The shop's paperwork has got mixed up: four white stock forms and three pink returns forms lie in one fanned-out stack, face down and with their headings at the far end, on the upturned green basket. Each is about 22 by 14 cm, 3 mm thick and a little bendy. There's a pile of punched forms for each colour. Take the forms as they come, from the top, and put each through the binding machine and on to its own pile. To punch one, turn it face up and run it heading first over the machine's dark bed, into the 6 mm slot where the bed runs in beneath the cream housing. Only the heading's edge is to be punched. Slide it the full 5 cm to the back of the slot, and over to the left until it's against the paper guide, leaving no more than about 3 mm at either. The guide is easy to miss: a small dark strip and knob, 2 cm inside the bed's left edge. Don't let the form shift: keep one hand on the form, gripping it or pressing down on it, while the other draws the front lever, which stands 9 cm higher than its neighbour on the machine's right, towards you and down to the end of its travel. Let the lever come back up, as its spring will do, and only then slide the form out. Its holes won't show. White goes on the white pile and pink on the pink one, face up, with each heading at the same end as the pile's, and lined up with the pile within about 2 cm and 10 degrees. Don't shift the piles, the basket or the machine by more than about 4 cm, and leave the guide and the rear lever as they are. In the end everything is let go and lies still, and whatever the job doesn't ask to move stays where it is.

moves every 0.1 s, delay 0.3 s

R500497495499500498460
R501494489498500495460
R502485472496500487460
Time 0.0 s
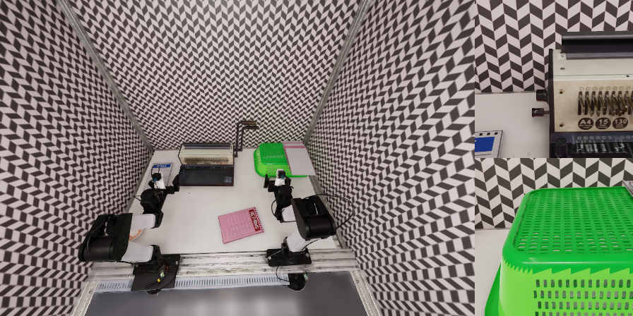C549 R546684383497512599600501503090 L400675376505506600600500495090

R503479457493501481479
R509481447487502471489
R514492445480503463500
R526516458471506455500
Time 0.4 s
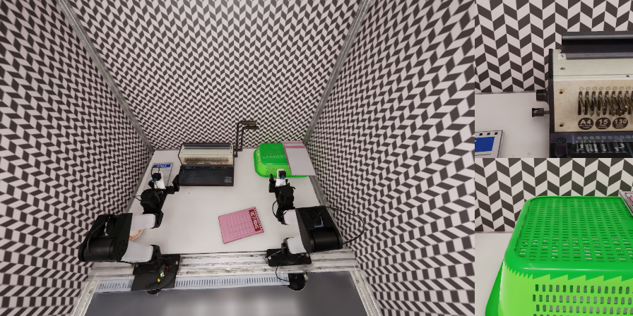C549 R547675376497508600600494504032 L400675376505506600600500495090

R533528471466507450500
R542536484464507446500
R549532489466506444500
R550521493471504444500
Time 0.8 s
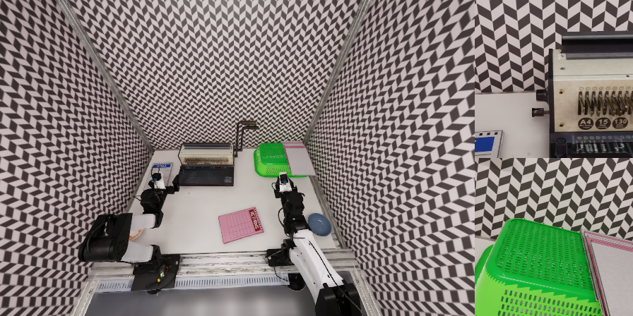C549 R550662363503510599594465501031 L400675376505506600600500495090

R548511497474501444500
R543504498478499448500
R540497499481499451500
R530493500487499462500
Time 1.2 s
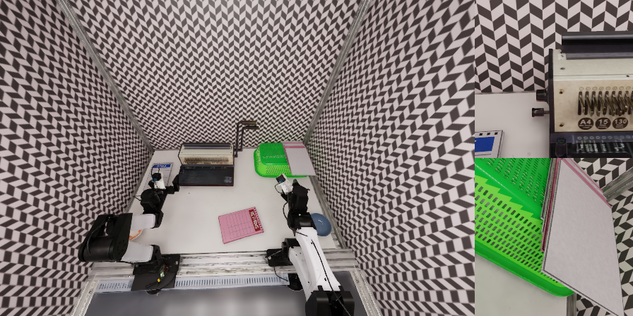C549 R567671361525536590560421515031 L400675376505506600600500495090

R523488502492499470500
R514485502497499481500
R509486502500500488500
R505487502502500493500
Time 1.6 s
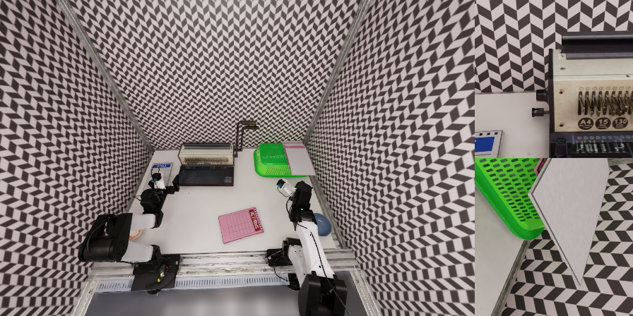C549 R576674360538540583528409531031 L400675376505506600600500495090

R504488502502501496500
R504489501502501497500
R504490501502502498500
R503491501502501498500
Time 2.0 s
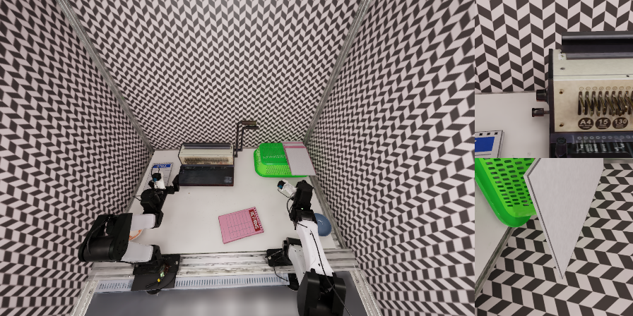C549 R578673361541539583517408534031 L400675376505506600600500495090

R502494501
R501496500
R500498500
hold
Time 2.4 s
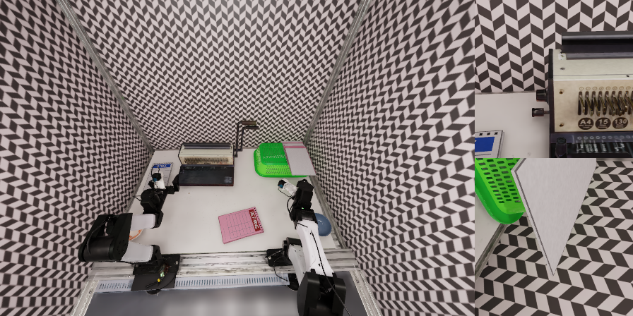C549 R578671361542537583516407533031 L400675376505506600600500495090

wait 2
R499503503502499500505
R499507506504498499505
R498522515507495496500
R497539521509492493500
R496544528512490491500
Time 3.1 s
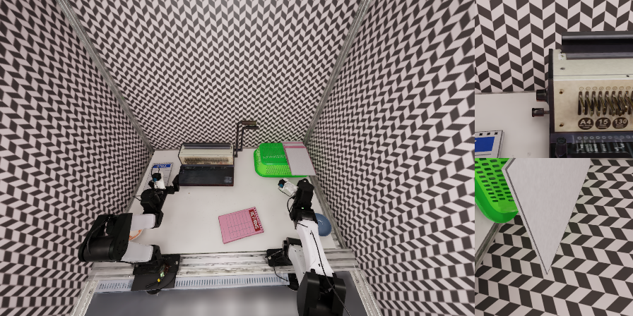C549 R579669362543533584514406530035 L400675376505506600600500495090

R494532533517488490500
R494501537524489491500
R494476538529491492500
R494466535527494494500
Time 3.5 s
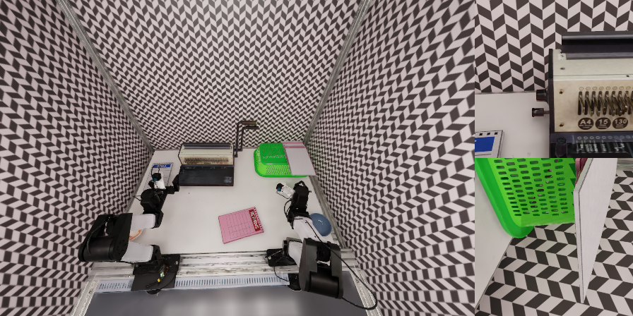C549 R579687367541534585509406533035 L400675376505506600600500495090

R494463531524496495500
R495468524518497497500
R494483516510497499500
R494495508504497500500
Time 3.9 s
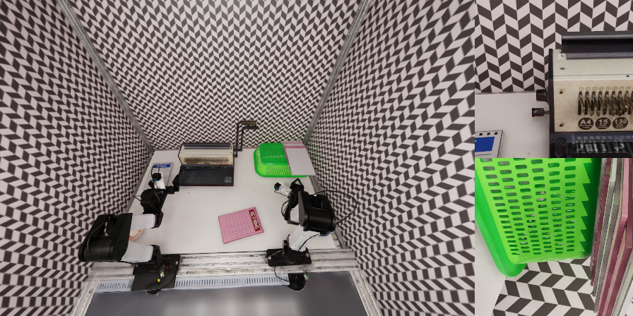C549 R580691378537518591502402518035 L400675376505506600600500495090

R494502505
R494508502
R494510501498497501500
R493510500498497501500
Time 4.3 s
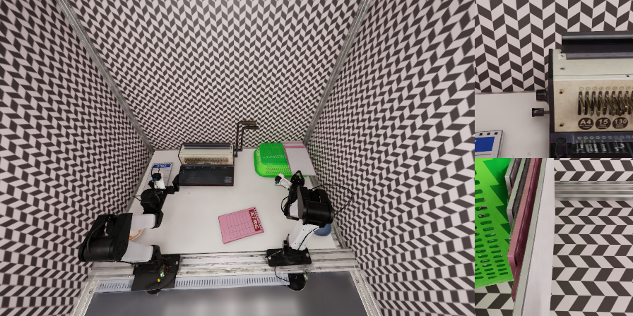C549 R580682384537504593499400504035 L400675376505506600600500495090

R493510500498498501500
R494509500498498501500
R494509500498498501500
R496508499498498501500
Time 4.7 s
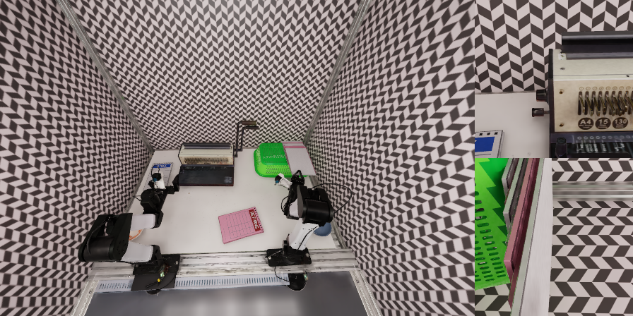C549 R580682384537503593499400504035 L400675376505506600600500495090

R496506499
R497504498499499501465
R498504498499499501465
R499504498499499501486
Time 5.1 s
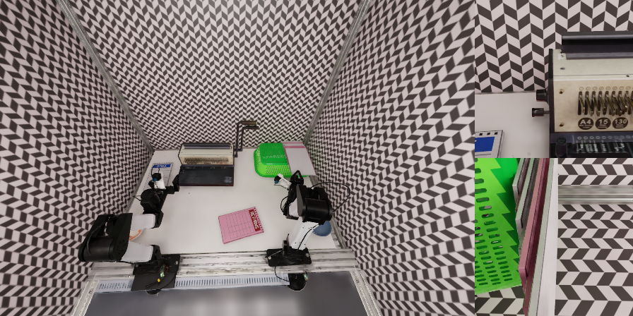C549 R579683385536504593499400504035 L400675376505506600600500495090

R499503498
hold
hold
R501499500
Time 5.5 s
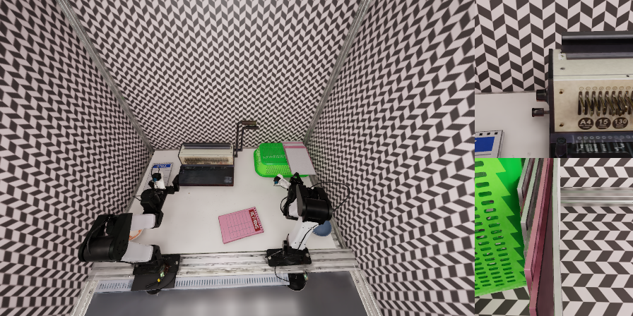C549 R579684384535505594500400505002 L400675376505506600600500495090

R501498500
R501491498
R501484496
R501474494
R502469492
